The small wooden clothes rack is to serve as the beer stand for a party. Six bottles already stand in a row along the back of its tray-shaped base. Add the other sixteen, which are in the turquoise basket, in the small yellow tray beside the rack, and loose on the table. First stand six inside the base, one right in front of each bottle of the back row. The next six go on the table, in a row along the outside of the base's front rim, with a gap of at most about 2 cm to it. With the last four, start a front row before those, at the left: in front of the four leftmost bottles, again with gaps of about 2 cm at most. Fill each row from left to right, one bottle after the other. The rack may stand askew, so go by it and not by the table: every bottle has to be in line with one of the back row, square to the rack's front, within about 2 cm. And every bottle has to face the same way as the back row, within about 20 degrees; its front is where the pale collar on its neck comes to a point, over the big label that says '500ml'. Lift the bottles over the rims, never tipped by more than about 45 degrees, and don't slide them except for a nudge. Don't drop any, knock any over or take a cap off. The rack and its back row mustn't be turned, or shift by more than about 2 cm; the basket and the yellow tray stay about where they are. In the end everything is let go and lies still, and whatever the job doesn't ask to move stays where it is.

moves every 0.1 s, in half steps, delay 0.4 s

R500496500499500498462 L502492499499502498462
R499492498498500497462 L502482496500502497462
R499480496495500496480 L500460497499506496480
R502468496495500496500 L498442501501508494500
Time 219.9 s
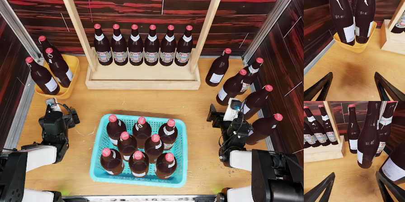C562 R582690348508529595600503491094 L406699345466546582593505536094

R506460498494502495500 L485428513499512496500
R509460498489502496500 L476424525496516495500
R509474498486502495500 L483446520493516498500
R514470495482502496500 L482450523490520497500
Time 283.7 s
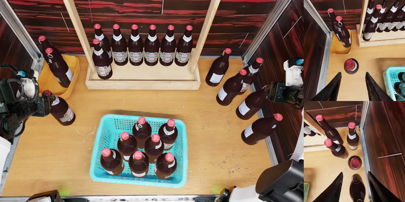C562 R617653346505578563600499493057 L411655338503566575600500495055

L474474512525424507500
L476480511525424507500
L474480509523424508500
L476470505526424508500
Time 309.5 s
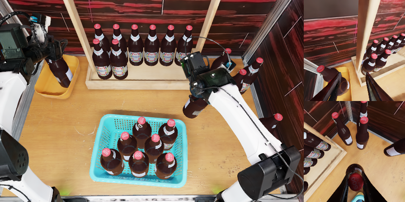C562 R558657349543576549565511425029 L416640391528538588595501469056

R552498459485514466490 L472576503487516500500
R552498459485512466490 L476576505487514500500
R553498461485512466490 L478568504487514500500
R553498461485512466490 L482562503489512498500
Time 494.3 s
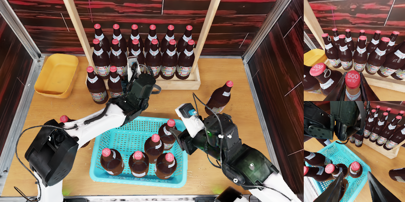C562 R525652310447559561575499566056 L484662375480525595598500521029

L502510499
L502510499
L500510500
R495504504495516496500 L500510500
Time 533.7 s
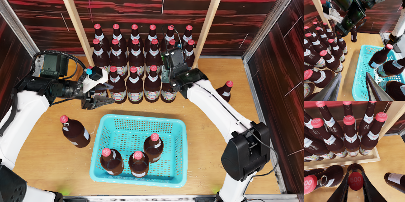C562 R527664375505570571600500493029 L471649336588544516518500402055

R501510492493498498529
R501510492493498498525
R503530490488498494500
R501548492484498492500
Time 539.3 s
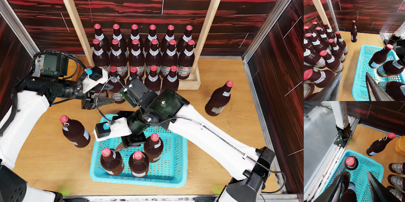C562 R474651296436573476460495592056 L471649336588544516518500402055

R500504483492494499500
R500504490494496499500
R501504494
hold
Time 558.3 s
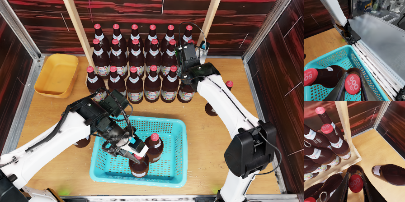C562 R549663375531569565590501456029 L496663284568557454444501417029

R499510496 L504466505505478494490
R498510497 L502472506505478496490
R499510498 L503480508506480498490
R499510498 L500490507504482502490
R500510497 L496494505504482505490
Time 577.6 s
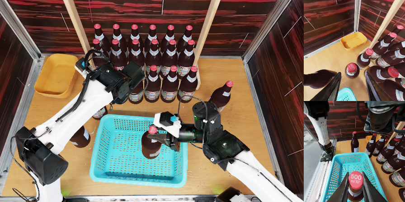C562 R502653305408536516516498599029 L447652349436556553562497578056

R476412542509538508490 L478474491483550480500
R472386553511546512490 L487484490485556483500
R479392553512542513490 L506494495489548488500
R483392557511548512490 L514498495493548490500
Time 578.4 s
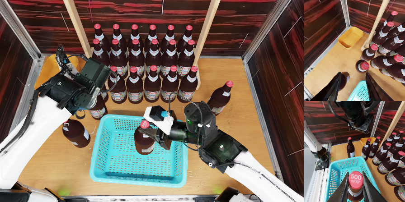C562 R495644307411535529531497595029 L438646342458568560584504554056

R498396561508556514490 L512490493506544488500
R498398568509558516490 L514486492507548490500
R503402578509564516490 L517488493510554490500
R501414589508568514490 L510494483510560490500
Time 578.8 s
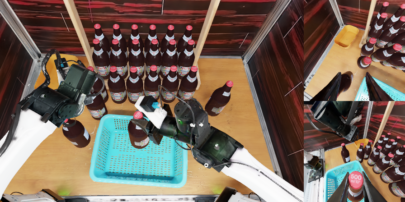C562 R491637311417536542544498590029 L437647339468570564592506539056

R502418593509570516490 L510488480514564489500
R509424593512568516490 L515482484519568489500
R514426589512566516490 L522482486519572489500
R519426583512564516490 L524484485519574489500
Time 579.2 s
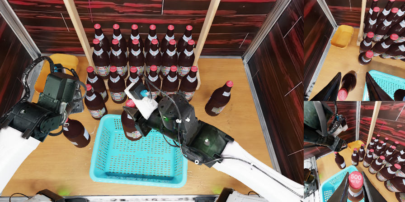C562 R485630318427536558562498579029 L433649334483571568598506519056

R521426579513562515490 L527482485522576489500
R522426571513560515490 L529482481523576488500
R524428567513558515490 L529480479525578487500
R526432558512554513490 L531478477527580485500
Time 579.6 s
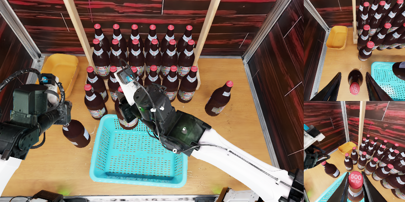C562 R480629330442538573578497563029 L428651328500570572600504496056

R528438554513552510490 L531480475527580485500
R526444548512548509490 L535484469525580484500
R526448545510546507490 L533490468523578483500
R525452541510542507490 L532490469521572482500
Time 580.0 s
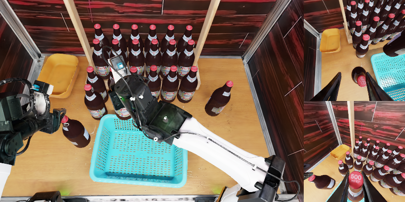C562 R477628338454537581587497550029 L425652325518567572597502474056

R525454537509540506490 L530482470523566481500
R533450525510536507490 L532468479525552484500
R535450521509534506490 L531460485527542485500
R536450518511532504490 L528462487524536485500
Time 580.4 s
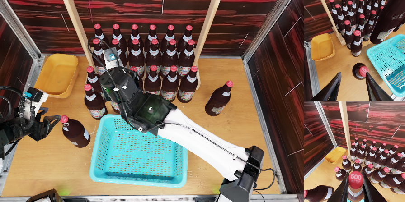C562 R473628346465538586592498538029 L423655320542563565584499446056

R536448518511532504490 L520464493521530485500
R533450518512530506490 L516468495520524483500
R535452517512530506490 L516468495520522483500
R536452515512528503490 L516464498518518484500
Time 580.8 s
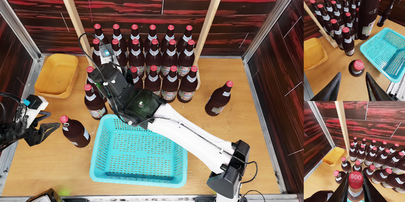C562 R470629349470540587594498534029 L424657316557560556571498430056

R536452515512528503490 L513464500518516484500
R536450515512528503490 L514464502517512485500
R541446512514528505490 L512464503515508484500
R544444510514528505490 L515464507515506484500
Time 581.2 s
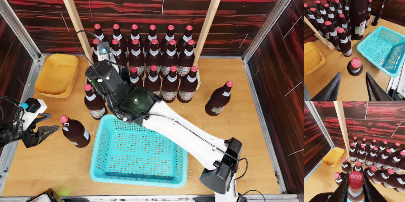C562 R468630351471541587595499532029 L424658314563558551564499423056

R548444507515528504490 L512462509515504484500
R548444507515528504490 L513464510514502485500
R546442508515528504490 L511464512514502485500
R546442508515528504490 L512468509512502486500
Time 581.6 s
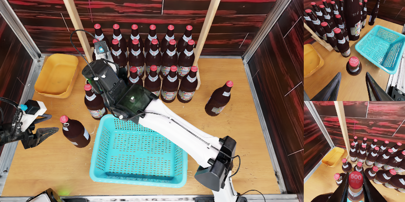C562 R466631352472542586595499531029 L424658313566558549560500420056

R543446508515526504490 L510474507509502486500
R539460509512522503490 L508482504506500488500
R533476508510520500490 L505490504502500493500
R528482507507516500490 L503494500
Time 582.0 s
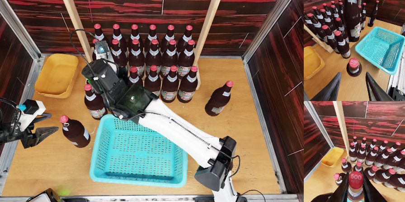C562 R467630352473541587595499530029 L424656314567555550559501419056

R524484505507512500490
R517486503506508501490
R510488500
R507490500
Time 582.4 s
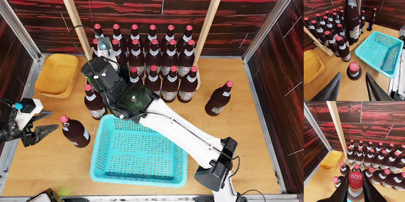C562 R469626352477538590597500525029 L425653314570550551558501419056

R503492498
R503492498
R503494498
R503492498
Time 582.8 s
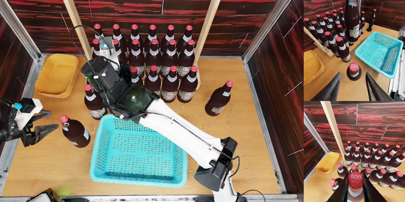C562 R471625353483536592598498519029 L425653314571549551558501419056

R503492498
R502494499
hold
hold
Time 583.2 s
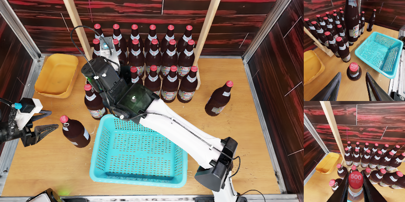C562 R472625353483536592598499519029 L425653314571549551558501419056

R497506500
R497506500
R497506500
R497504500
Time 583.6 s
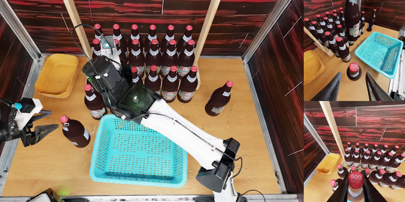C562 R472623353482535592598500519029 L425653315571549551558501419056

R497504500
R496514501 L501504502
R494524499 L505506504
R492544499 L506508505
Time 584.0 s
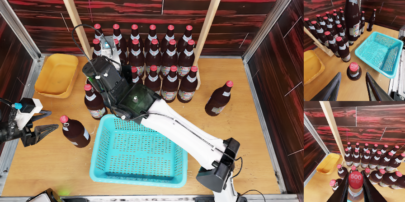C562 R472624353482535592598500519029 L425653314570550551558501419056

R489556496 L508512507
R486560495 L510518507
R482556493 L512522506
R481548494505500506490 L512524506
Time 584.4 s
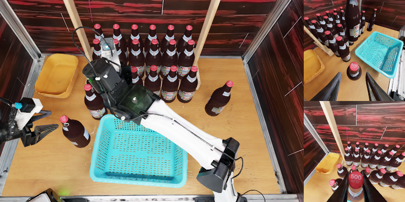C562 R472627353483536592598499519029 L425653315570550551559500419056

R484540495506500508490 L512524509
R488532497507502510490 L510524510
R490530497506502511490 L510524510
R492528499506502508490 L508524511
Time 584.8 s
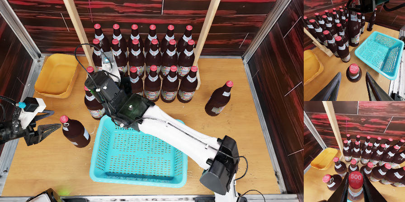C562 R471639353484538591598496520029 L427654316570550551558500419056

R492528499506504508490 L511524512
R492526499505504506490 L511522512
R491528502505504506490 L508522511
R492532503504504505490 L507520512
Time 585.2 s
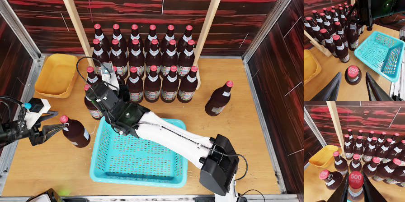C562 R469650352482538591598496521029 L429658316571550550558498419056

R492538506502504503490 L507520510
R495542506 L509518508
R493544508 L506516508
R493546508 L506514508506500501500
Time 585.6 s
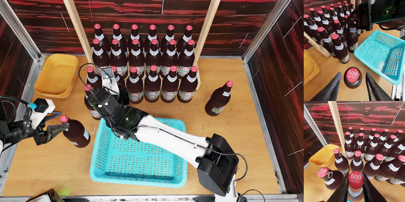C562 R468654351481536591598498521029 L430661318571550550559498419056

R493548508 L505514506
R493548508 L504512505506500501492
R493550508 L502508503504500502493
R493548508498504497490 L502506503504500502482
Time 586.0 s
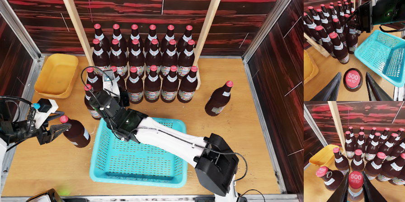C562 R467656351480535592598500521029 L432663319571550550559498419056

R493548508498504497490 L503506500504500502486
R495546506496504495490 L503506500504500502492
R495546506496504495490 L503504500
R495546506496504495490
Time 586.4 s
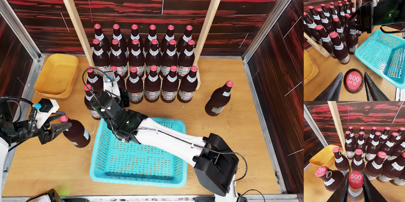C562 R467657351480534592598501521029 L432663319570550551559498419046

R495546506496504495490
R495544506496504495490 L500502500500500500485
R497534502496502495490 L499502498500500500485
R500518500 L499500498500500500492
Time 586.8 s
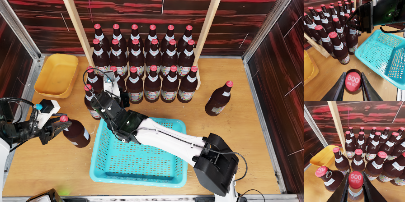C562 R467658351480533592598501521029 L432664319570550551559500419035

L500500500500500500492
L500502500500500500492
L501488502506502498472
L505476504512504496490
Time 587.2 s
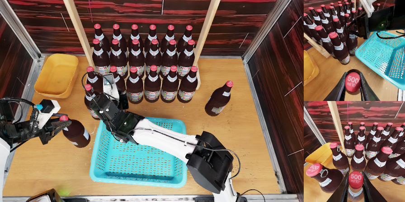C562 R466663352481535592598500520029 L432664320570550551559500419029

L505478504512504496490
L506478505509504496490
L506478505509504496490
L506478505509504496490
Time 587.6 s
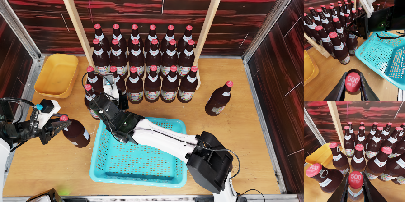C562 R467663352482535592598500520029 L432664320570550552559500419029

L504478505509504496490
L504478505510504497490
L504478505509504496490
L506478505509504496490
L506478505509504496490
L506478505509504496490
L504480505509504496490
L504480505509504496490
L500466507509494498490
L499452508507484502490
L497440512507480502490
L495436514509478506490
L491442519509478506490
L488454521508480507490
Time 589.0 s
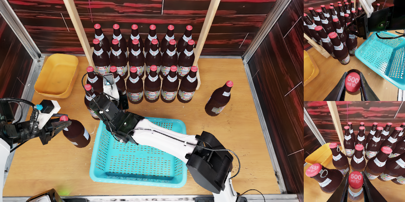C562 R467663352482535592598500520029 L432664319570549552560500420029

L485460521508480507490
L484462522509482508490
L485464521513484510490
L489462518509484508490
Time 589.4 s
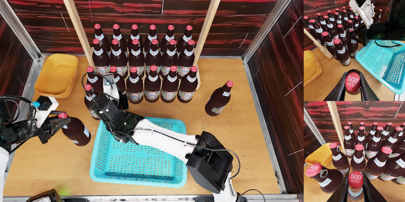C562 R467663352482535592598500520029 L434657319567548557565500424029

L492460516508482507490
L492462516506482505490
L491466514508484507490
L486470515510488507490
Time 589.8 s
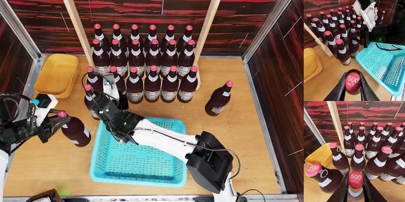C562 R467663352482535592598500520029 L434655320564550558568497427029

L483474517512488509490
L483474517513490510490
L483474517513490510490
L483474517513490510490
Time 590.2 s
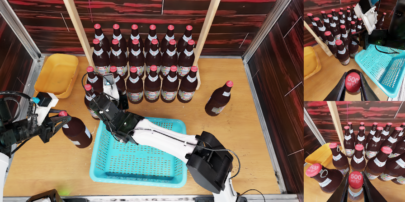C562 R467663352482535592598500520029 L435654319563550559570494429029

L485476516512492509490
L489480516510494507490
L492488513509496506490
L494494509505498504490
